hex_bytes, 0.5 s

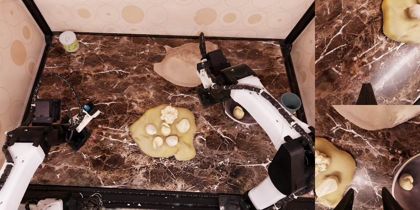R 183 729 358, -4 97 23, 94 -5 34, 45. L -235 745 245, 36 86 35, 71 -1 -70, 2. Camera 866, 0 91 42, 100 0 0

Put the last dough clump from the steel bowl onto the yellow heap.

7D3AB07D38417F282F87B800800800800800800FCA
